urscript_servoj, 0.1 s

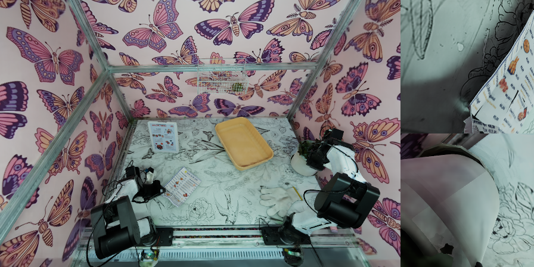R joints -31 88 70 -52 2 94, 295 -483 138, 27 -20 -94, -77 54 -33, 13. L joints 20 74 28 -40 36 5, 201 267 33, 27 -55 -79, 15 -79 59, 8. Camera -118 68 880, 64 1 -77, -1 -100 -1
servoj([-0.5334, 1.5410, 1.2266, -0.9141, 0.0364, 1.6480]) # right
rq_move(220) # right
servoj([0.3556, 1.2861, 0.4867, -0.6957, 0.6295, 0.0850]) # left
rq_move(232) # left

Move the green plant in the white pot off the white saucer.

servoj([-0.5331, 1.5244, 1.3137, -0.9384, 0.0365, 1.6561]) # right
rq_move(255) # right
servoj([0.3556, 1.2830, 0.4862, -0.6957, 0.6295, 0.0850]) # left
rq_move(255) # left
